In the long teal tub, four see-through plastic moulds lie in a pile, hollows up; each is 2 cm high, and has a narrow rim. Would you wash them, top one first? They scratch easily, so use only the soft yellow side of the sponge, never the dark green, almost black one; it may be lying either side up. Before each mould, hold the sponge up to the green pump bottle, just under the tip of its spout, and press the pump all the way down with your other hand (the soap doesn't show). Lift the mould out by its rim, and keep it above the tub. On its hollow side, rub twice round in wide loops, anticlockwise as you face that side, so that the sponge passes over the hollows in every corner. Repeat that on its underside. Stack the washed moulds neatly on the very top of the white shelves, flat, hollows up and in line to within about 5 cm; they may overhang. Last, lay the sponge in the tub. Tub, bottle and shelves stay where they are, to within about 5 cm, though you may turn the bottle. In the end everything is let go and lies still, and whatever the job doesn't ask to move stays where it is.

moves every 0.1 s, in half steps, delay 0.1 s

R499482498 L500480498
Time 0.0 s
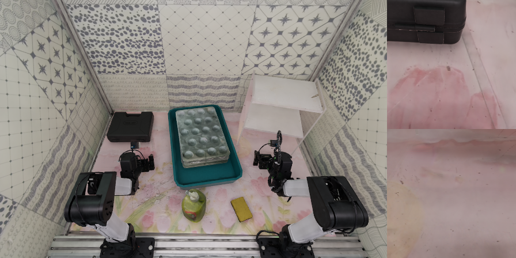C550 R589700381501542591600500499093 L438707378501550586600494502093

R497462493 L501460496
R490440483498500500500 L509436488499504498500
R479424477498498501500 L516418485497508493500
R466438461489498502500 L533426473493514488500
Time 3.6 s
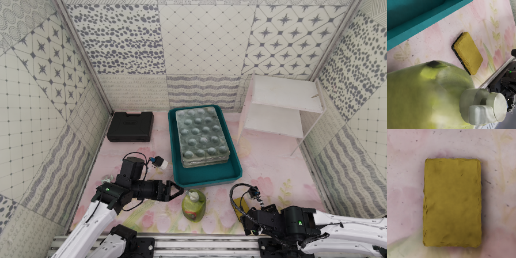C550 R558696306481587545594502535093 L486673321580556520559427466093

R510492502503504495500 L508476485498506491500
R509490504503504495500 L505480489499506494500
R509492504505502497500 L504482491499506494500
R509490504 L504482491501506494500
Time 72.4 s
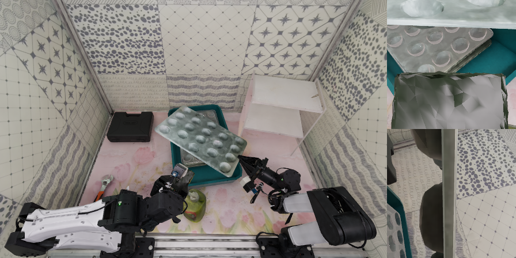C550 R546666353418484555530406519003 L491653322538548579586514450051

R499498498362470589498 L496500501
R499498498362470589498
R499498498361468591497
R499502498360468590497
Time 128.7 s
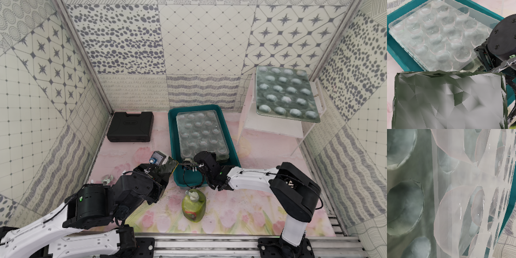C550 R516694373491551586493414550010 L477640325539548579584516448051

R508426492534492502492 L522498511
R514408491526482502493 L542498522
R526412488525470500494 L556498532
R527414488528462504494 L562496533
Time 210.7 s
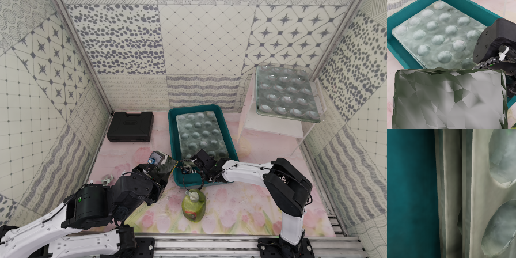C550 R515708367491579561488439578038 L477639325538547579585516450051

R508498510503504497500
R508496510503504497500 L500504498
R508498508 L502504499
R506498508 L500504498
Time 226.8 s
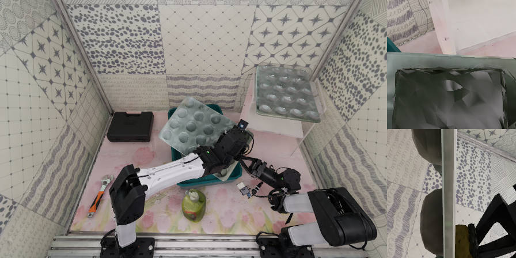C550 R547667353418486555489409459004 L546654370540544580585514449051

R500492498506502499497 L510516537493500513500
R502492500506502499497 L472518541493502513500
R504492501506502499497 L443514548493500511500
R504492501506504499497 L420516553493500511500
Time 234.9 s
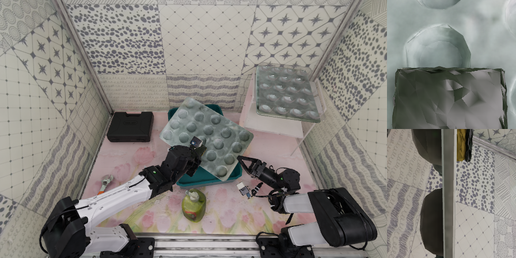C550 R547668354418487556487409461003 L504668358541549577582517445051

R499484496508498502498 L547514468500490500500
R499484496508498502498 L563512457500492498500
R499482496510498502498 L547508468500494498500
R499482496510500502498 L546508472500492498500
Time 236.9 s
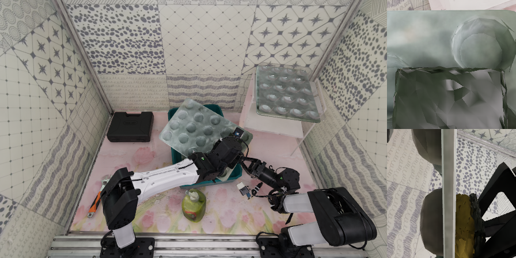C550 R547668354418488556489408463003 L541660364541549577583515446051

R501480494515502499498 L566480542
R503480497515502499498 L540482548
R503480497515502499498 L509482558501494502500
R503480497515502499497 L470484559
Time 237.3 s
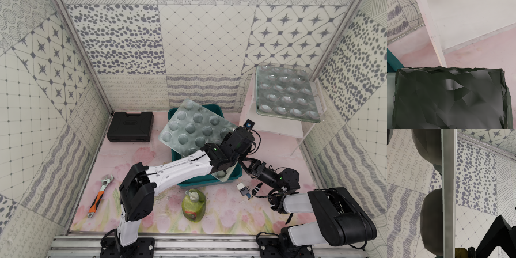C550 R546668353417488555489408463004 L550657370541549577583516446051

R504480499514504501497 L439482568
R506480499514504501497 L415482572502494500500
R506476499516506502497 L422482562504492501500
R508474500518506502497 L414480560505490503500
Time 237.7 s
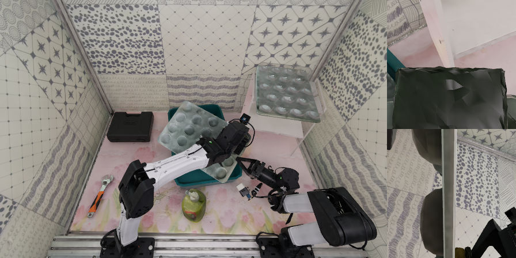C550 R546669353416489554489407464004 L545656376542550575582514445051

R508472502518506502497 L414482558505492503500
R508472502516506502497 L408480560505494503500
R508472500516506504498 L420478553505492503500
R508472500516504504498 L417478556507492504500
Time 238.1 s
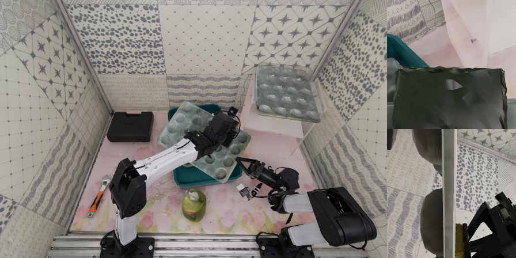C550 R546669353416490554488408464003 L535655383542550576583513445051

R506472499516504504498 L417482554505494503500
R505474497516502504498 L408478560505494503500
R503472497516502504498 L418476553505492503500
R503472495516500504498 L418476553505494503500
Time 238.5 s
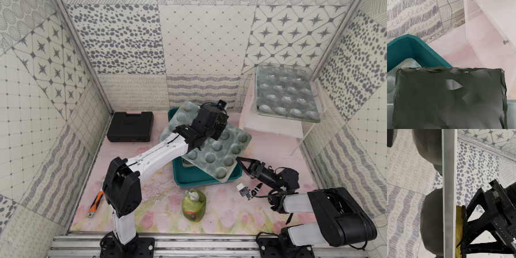C550 R546669353417490555488408464003 L525653391541551576583513446051

R501472494516500504498 L420476551505496503500
R501472494516500504498 L411470557505496503500
R499470494518500502498 L423468550507494504500
R499468494518500502498 L423464550507494504500
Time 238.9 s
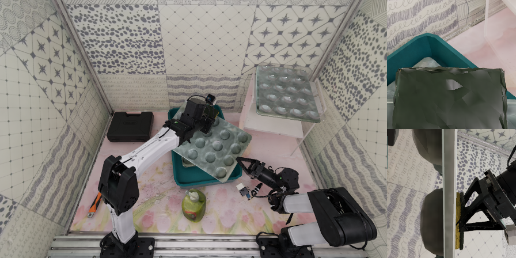C550 R546670354417490556488407465003 L516653398541551575583513446051

R500468492518500502498 L424462552508496502500
R501468494518500502498 L414458560508496502500
R501470494518500502498 L430462551508496502500
R501474494516500502498 L429480531508496502500
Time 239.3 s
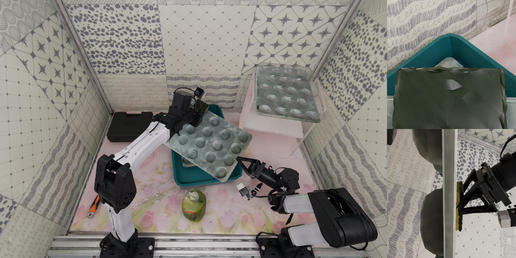C550 R546669353418489555488408463003 L504650405540551576584513447051

R499478496514498501498 L428496510506498501500
R501478496514500503498 L437498504
R501476496514500503498 L432498484508496502500
R504470499518504504498 L430498467510494502500
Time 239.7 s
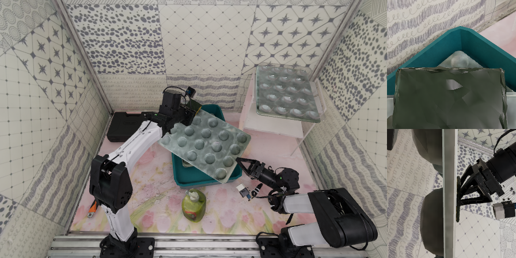C550 R546670352416490553488407464003 L497652405542552575583512445051

R504470501518504504498 L428508450508494502500
R506468501518504504498 L429510444508494502500
R506468501518504504498 L435510446510494502500
R504468499518504504498 L439508446510496502500
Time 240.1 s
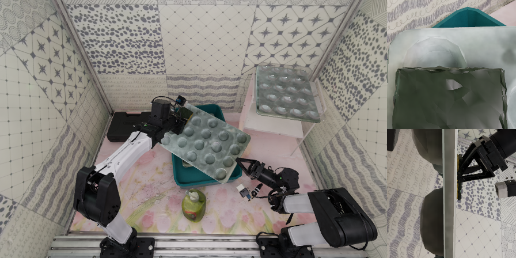C550 R546670353416490554488407464003 L487657396540552576584513447051

R504468499519504505498 L439508446510496502500
R503468497518502504498 L439508446510498500500
R501468494518500502498 L441508447510498500500
R500468492518498502498 L465506440510498500500
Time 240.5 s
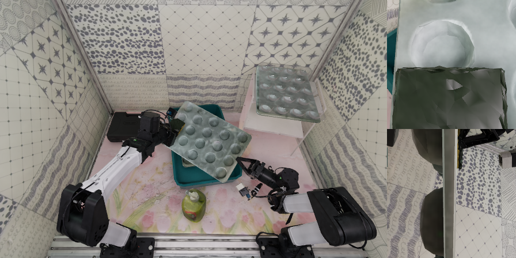C550 R546670353417490555488407464003 L479663385539552576584513447051

R500468492518498502498 L488506436510498500500
R500470492516498504498 L500498455510498500500
R500470492516498504498 L525492463508496500500
R500472492516498504498 L548490470508496500500
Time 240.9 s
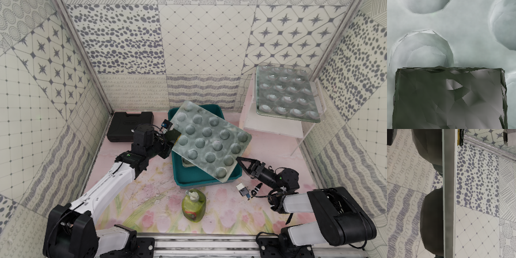C550 R546669353417489555487408463003 L476666375540552576584514447051

R500474492514498503498 L564492462508494500500
R496474491514496503498 L543492473507492497500
R496474489514496503498 L538492476507490497500
R496474489514496503498 L541490475507488497500
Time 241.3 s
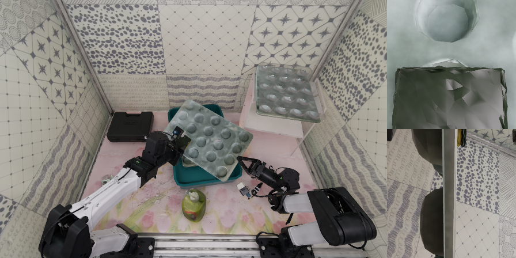C550 R547669354418489556487408463003 L487668369541552575582515444051

R496476491514496503498 L560490465507490497500
R498476491514498503498 L543492473505490497500
R498476491514498501498 L516474469505488497500
R498478491514498501498 L495454462505486497500
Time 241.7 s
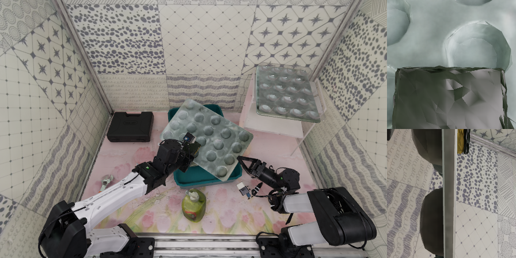C550 R547668354418488556488408462003 L497668362542551575581516444051

R497480493512498501498 L490436448505488497500
R499482496510500500498 L485428435505490495500
R502488499506502501498 L477426433508488494500
L471422431510486492500
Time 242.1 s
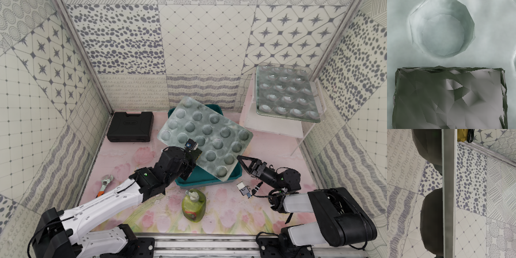C550 R546665353417484553489411456003 L498666351541554574580517443051

R503512503 L473430457511486490500
R503514505 L469434458511484490500
R501514504 L466438451509484490500
R501514504 L467436441509486488500
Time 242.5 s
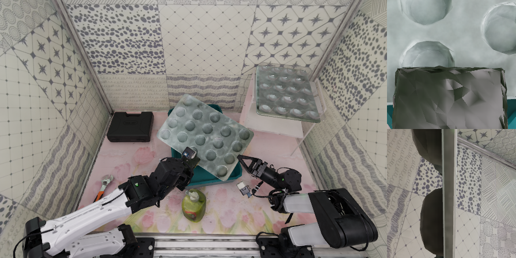C550 R546664352417483553490411455004 L495662340540554574580518443051

R503514505 L467434455511486486500
R501514502 L466440469511482486500
R501512502 L469448476509482488500
R502510500 L472448479509484488500
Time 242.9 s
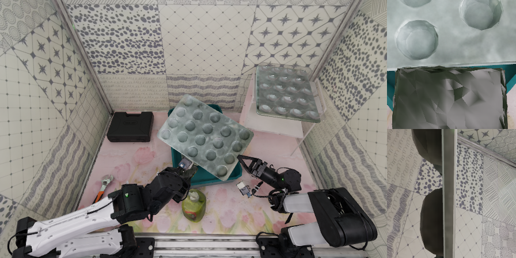C550 R546665353417483554489411456004 L493659330540554574580519443051

R500508502 L473446485510484486500
R500506500 L476444490510484484500
R500504500 L479448493510486484500
L481448495510486484500
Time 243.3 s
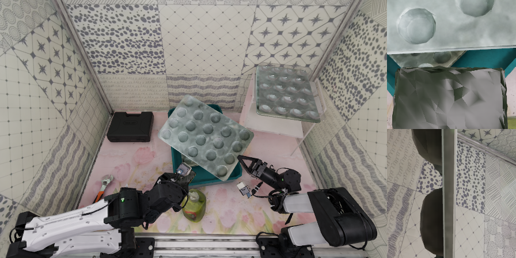C550 R546665353418484554489411457004 L491658325539554574580520443051

L482448498510486484500
L484448498508488483500
L484448498508488483500
R500504500479494511497 L485450503508488483500
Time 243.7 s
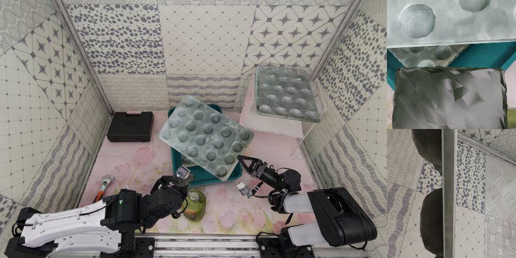C550 R546665353418484554489411457004 L490658322538554575580521444051

R500504500459490525497 L488452507508488483500
R500504500425484548498 L489452512508488483500
R500504500398478564498 L491452512510490482500
R500504500379474576498 L493452513510490482500
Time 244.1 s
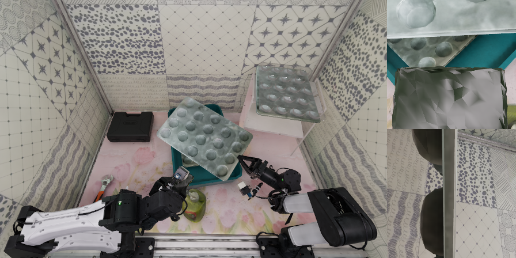C550 R546665353418484554503403475003 L489657321538555575581521445051

R500502500370472582498 L493452511510490482500
R500502500365470585498 L498458510508492483500
R500502500362470587498 L501470506505494489500
R500504502360470588498 L501486504501496494500
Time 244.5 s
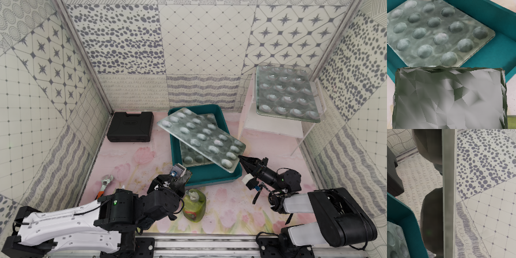C550 R546665352417484554539414533003 L488653323538550578583518448051

R498504501360470588498 L501496502
R500504502360470588497
R500504502360470590497
R500504502358470590497
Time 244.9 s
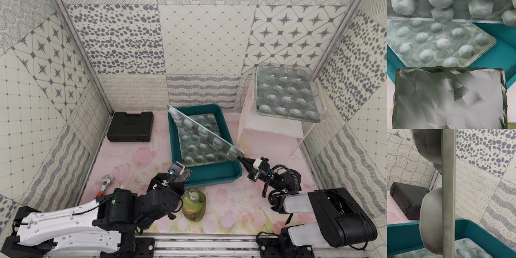C550 R546665352417484554556472578004 L488651323538548579585517449051

R500504502360470590497
R500504502360470588497
R500504502360470588497
R500504502377474578497
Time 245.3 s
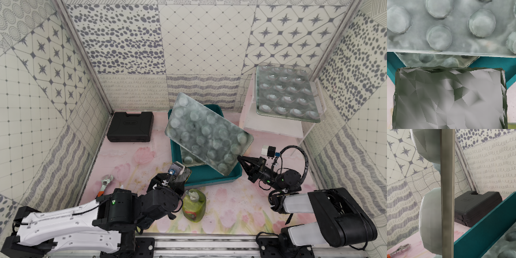C550 R546665352417484553541548578004 L488651323538548579585516449051

R500504502394476567497
R500504502428484545497
R500504502455490526497
R500504502476494513497
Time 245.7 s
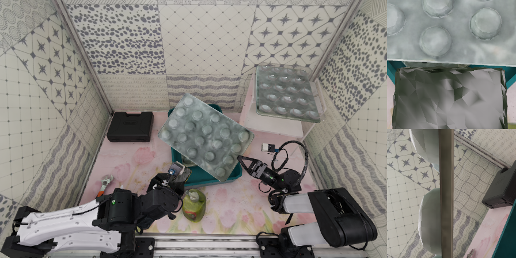C550 R546664352417483553514586549004 L488651323538548579585516449051

R500504502486496507497
R500504502491498504497
R501504502494498501497
R501504502
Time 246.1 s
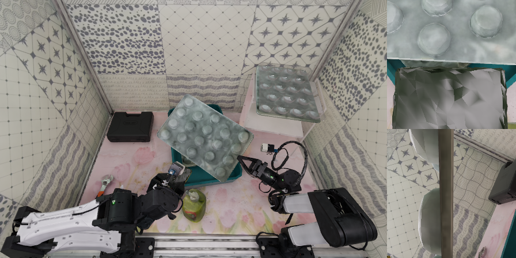C550 R546664352417483553509590543004 L488651323538548579585516449051

R500504502
R498504501
R498504501
R500504502
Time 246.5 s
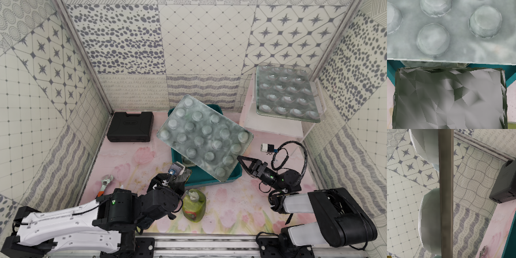C550 R546664352417483553509590542004 L488651323538548579584516449051

R499504504
R499502504
hold
hold
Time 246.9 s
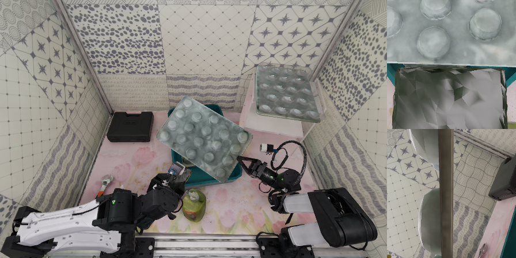C550 R546665352416484552509591541003 L488651323538548579584516449051

hold
hold
hold
L499494529
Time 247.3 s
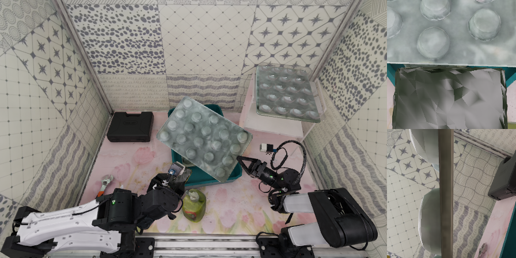C550 R546665352416485552509591541003 L488651323538548579584516449051

L498488559
L501484564
L515478565502510499500
L525476568502514499500
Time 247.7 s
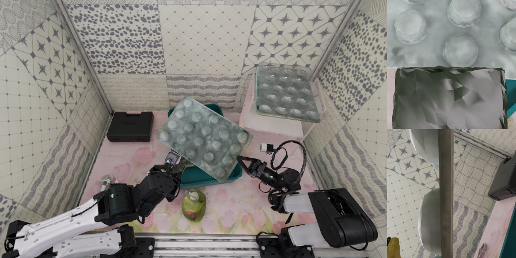C550 R546665352416485552509591541003 L485650331533549580587516454051

L524476573502514499500
L523472575503514497500
L525472576503516497500
L524468573505514495500
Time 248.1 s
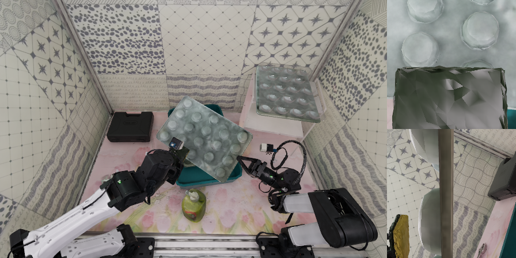C550 R546665352416485552509591541004 L486649344532552579587517453051

L523466577505514495500
L520470579505514497500
L517472578505512497500
L514476579505510497500
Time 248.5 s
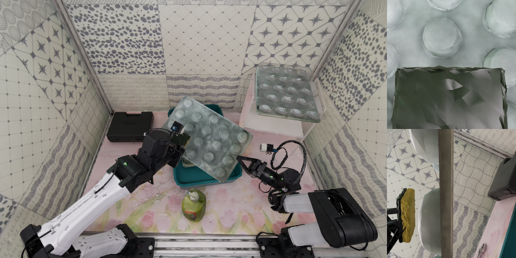C550 R546665352416485552509591541004 L486646357533553578586516452051

L511480583505510497500
L509480582507508497500
L503490583507508497500
L501494582507510497500
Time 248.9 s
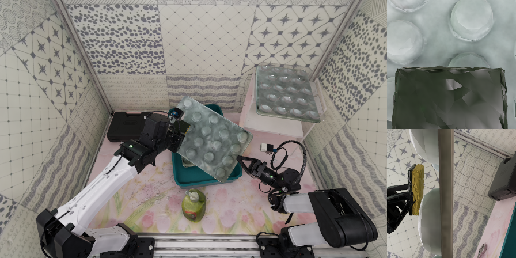C550 R546665352416485552509591541004 L486645370533554577586516452051

L499496576507508496500
L490512568507508496500
L484528560507508496500
L479536555507508497500
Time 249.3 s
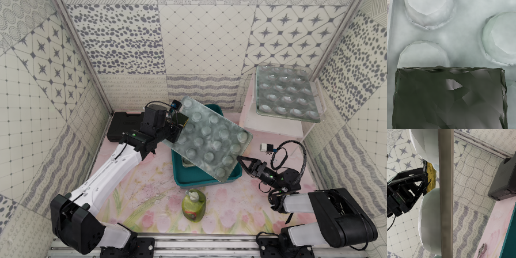C550 R546665352416485552509591541004 L483647382534554577586515451051

L481548547504508499500
L478552505502510499500
L466554469502508500500
R500494498 L454554444
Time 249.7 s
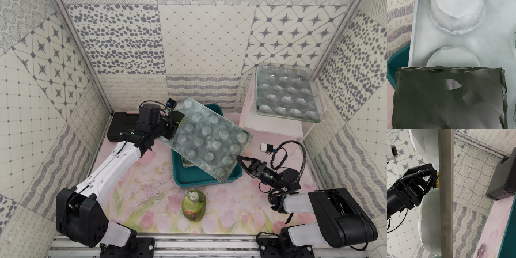C550 R546666353416486553510592539003 L479652387537551578585515450051

R501488496508500502498 L470548425
R501488496508500502498 L496548421
R501488496506500501498 L509540443
R501490496 L534534452
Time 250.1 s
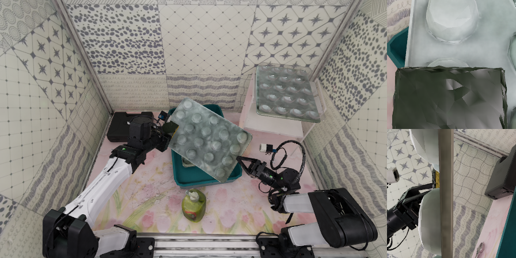C550 R546666353416486553510591539003 L474657376537550578585515450051

R501490496 L555530459
R499492498 L571534451
R499494496 L548532462496496501500
R499494496 L541532465496492501500
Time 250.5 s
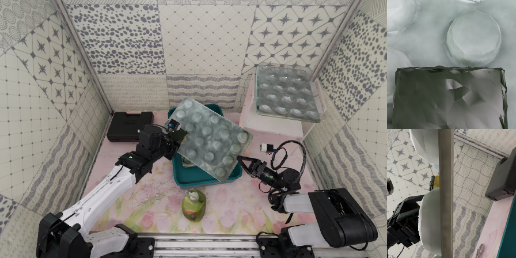C550 R546666353417486553510591540003 L484658369540550577583517446051

R499494496 L543530465496490501500
R499494496 L560532455498492501500
R499494496 L543534465496494501500
R500498498 L536536468496492501500
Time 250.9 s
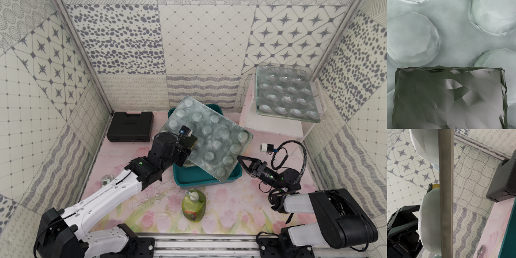C550 R546665353417485553510591541003 L495659362541549577582516446051

L541540466495490503500
L558544456495492503500
L545542465495492505500
L541542466495490505500
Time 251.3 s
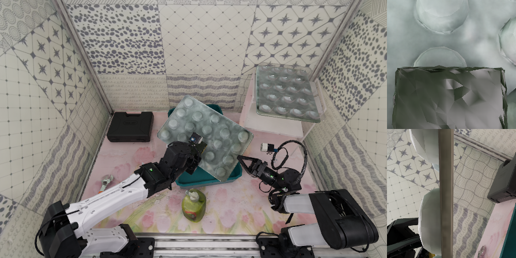C550 R546665352417484553510590541003 L504660356541549577583516446051

L544542463495490505500
L561542451495494505500
L546540463495496505500
L541538466497494505500
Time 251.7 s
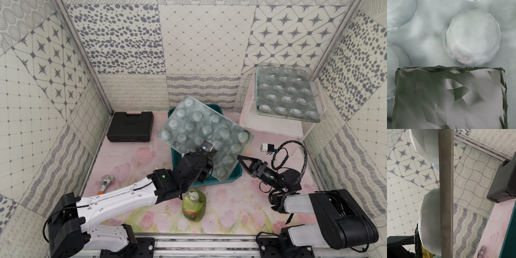C550 R546665352417485553510591541003 L513662349540548578583515447051

L546538463497494505500
L561540451496496507500
L546538462494498507500
L540528489496494507500
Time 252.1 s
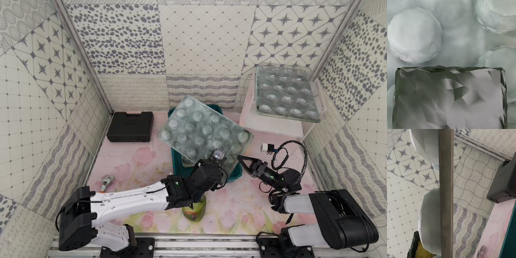C550 R546665352417485553510590542003 L523664342541548578583515447051

L543518508496494507500
L552506533496494507500
L548502548496496509500
L539502554496498509500
